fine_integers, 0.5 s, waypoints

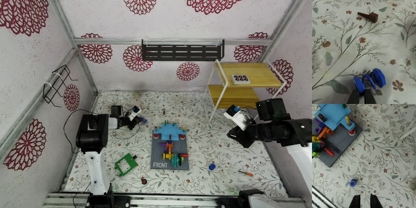R 227 -229 285, 41 32 -86, 62 -78 0, 15. L 467 200 29, 46 -72 -52, -84 -54 0, 6. Camera -74 76 833, 65 2 -76, 2 -100 -1
22748,-22947,28549,-27075,-9418,-7570,1549,46731,19969,2894,20952,-11499,11775,598

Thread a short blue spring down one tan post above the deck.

22651,-22891,28554,-27042,-9505,-7554,1498,45293,18989,3768,20950,-11405,12276,0
